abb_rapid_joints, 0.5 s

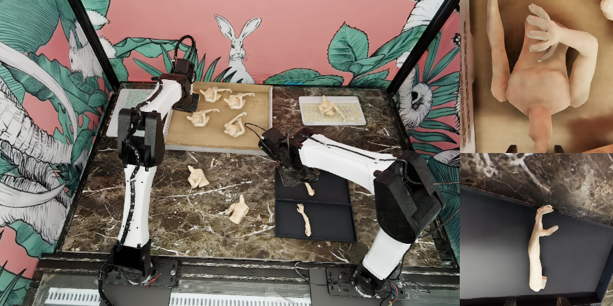R joints 43 104 73 -61 26 25, 282 -151 83, 26 -36 -90, 23 -88 42, 26. L joints -6 143 124 -46 -9 2, 580 255 46, 43 10 -90, -8 -99 -14, 25. Camera -119 46 831, 54 3 -84, 5 -100 -1
T_ROB_R: MoveAbsJ [42.6,103.6,72.6,-61.4,26.4,25.2], vmax, fine, tool0;
T_ROB_R: g_MoveTo 26.3;
T_ROB_L: MoveAbsJ [-5.8,142.6,123.7,-45.7,-9.5,1.8], vmax, fine, tool0;
T_ROB_L: g_MoveTo 25.2;

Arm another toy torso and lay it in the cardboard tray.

T_ROB_R: g_MoveTo 26.6;
T_ROB_L: MoveAbsJ [-5.9,135.4,125.1,-57.5,-5.3,-12.6], vmax, fine, tool0;
T_ROB_L: g_MoveTo 32.2;
